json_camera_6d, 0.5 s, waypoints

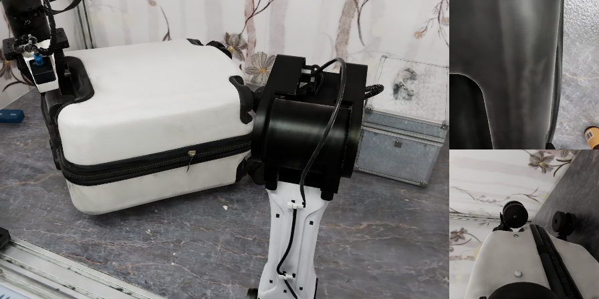R 89 -90 857, -34 -46 82, 18 82 54, 55. L -315 -116 806, 6 79 61, -91 29 -29, 29. Camera 642, 0 -79 -62
{"right": {"position": [0.089, -0.090, 0.857], "rotation": [0.922, -0.331, 0.199, 0.181, 0.825, 0.536], "gripper": 0.055}, "left": {"position": [-0.315, -0.116, 0.806], "rotation": [0.405, 0.539, -0.738, -0.912, 0.290, -0.289], "gripper": 0.029}}

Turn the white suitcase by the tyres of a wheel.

{"right": {"position": [0.090, -0.085, 0.849], "rotation": [0.972, -0.164, 0.169, 0.063, 0.872, 0.485], "gripper": 0.044}, "left": {"position": [-0.311, -0.102, 0.833], "rotation": [0.387, 0.492, -0.780, -0.920, 0.263, -0.291], "gripper": 0.017}}
